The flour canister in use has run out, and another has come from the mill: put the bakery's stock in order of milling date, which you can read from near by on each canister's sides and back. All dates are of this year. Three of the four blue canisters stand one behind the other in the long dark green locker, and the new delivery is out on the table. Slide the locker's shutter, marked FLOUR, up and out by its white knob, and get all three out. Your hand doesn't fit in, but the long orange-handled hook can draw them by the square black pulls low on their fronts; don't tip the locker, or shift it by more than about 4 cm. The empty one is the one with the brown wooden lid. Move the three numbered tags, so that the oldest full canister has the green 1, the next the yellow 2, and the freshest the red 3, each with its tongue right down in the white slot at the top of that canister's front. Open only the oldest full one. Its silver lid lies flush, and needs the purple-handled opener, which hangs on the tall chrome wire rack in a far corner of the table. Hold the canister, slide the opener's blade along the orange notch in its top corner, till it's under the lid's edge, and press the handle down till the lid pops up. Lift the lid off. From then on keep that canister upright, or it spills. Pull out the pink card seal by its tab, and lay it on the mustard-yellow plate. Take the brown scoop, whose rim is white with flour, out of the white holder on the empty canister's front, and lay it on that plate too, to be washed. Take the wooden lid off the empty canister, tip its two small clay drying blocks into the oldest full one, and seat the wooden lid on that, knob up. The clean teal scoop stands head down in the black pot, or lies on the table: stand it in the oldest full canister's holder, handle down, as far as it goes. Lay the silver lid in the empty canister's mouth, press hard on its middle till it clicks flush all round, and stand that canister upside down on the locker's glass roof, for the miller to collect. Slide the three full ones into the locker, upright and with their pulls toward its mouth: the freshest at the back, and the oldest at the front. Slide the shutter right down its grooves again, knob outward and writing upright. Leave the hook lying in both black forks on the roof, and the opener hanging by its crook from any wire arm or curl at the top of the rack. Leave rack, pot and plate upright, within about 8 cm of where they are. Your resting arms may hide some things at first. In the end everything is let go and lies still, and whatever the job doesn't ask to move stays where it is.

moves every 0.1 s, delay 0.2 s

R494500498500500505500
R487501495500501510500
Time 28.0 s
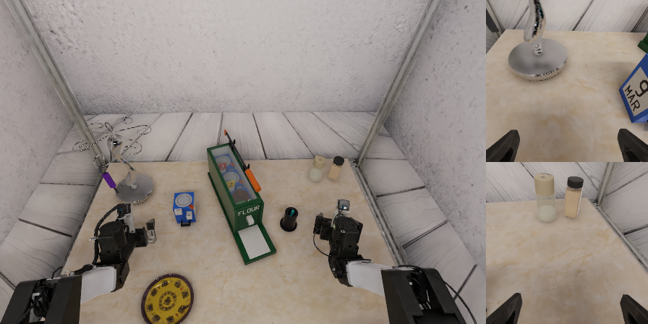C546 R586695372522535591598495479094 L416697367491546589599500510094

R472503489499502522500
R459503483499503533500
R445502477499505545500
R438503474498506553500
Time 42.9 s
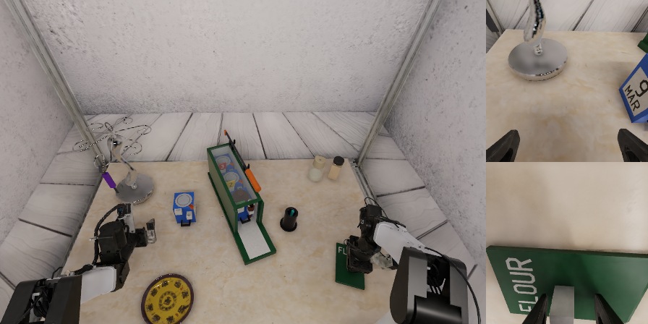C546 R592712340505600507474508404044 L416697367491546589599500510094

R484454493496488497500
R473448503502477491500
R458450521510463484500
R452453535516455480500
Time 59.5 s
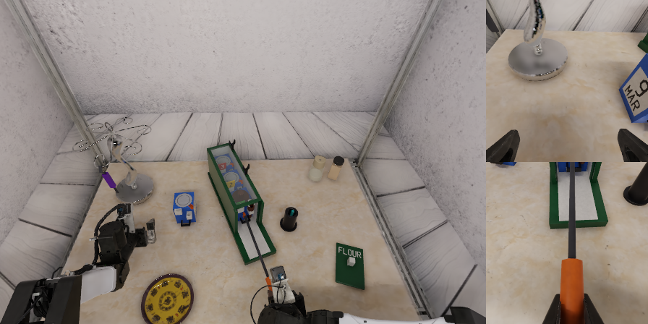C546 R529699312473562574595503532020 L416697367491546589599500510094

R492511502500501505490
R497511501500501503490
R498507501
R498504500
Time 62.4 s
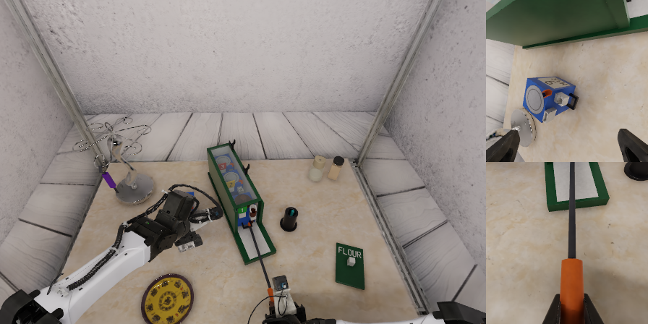C546 R530700305476567571596507526020 L469678358507577563520561423094

R507493487496501496490 L541502481491543542500
R507493486495501496490 L539504481491544542500
R508493485495502496490 L539505481491544542500
R508493484494502495490 L539506481491545542500
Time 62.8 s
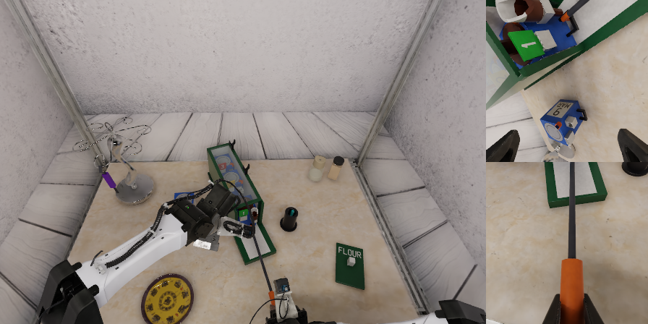C546 R530698302477568569597508524020 L488676355504583555464553423094

R509493484494502495490 L537507480490545543500
R509494484494502494490 L525507478489542544500
R510494484494502494490 L514508476488540544500
R510494483494502494490 L514507485493525529500
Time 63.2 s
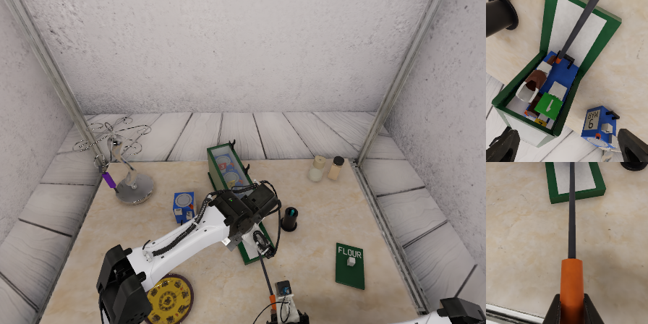C546 R530696298478571567597509522020 L507675353499587550421530447094

R511494482494502494490 L520504495498512512500
R512493482493502493490 L511504498499504506500
R513493482493502493490 L501505498499501505500
R513492482493503493490 L493507495498501507500
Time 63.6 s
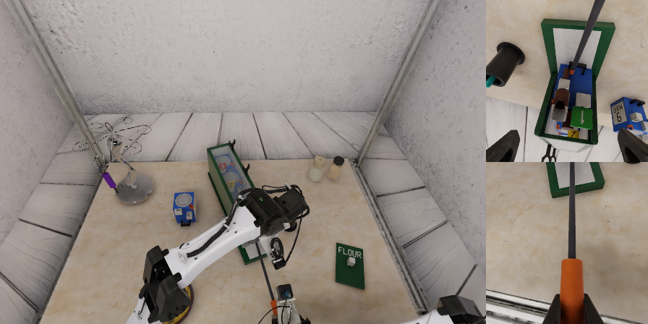C546 R530693294479573565597509520020 L518674353498587549409518464094

R514492481493503492490 L491508495497501507500
R514492481493503492490 L492508495497501507500
R515493482493503492490 L492508495497501506500
R514494485494502493490 L494507496498500505500
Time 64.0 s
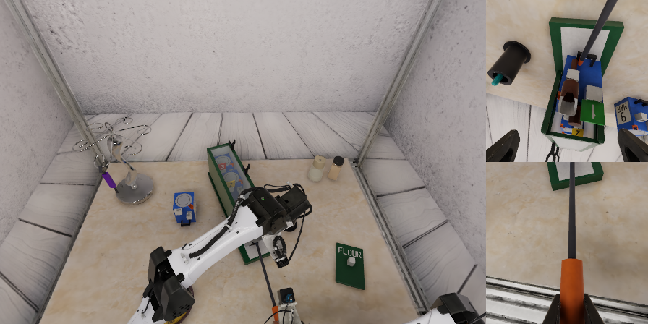C546 R530690289481577562598510517020 L517674353497587549408517464094

R512496488495501493490 L496506497499500504500
R510498492497500493490 L498505498499500503500
R508499495498499493490 L499504499
R506499498498497494490
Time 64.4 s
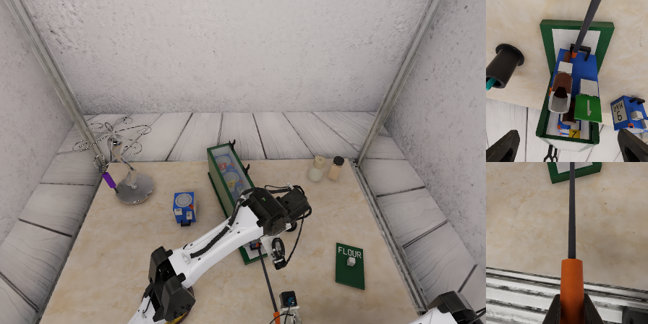C546 R531688287482579559598511515020 L516676351493588548408513464094

R503498501498497494490 L501498501
R506491501498497493490 L501497501
R508483501499497493490 L501497501
R513475500499498492490 L501497501
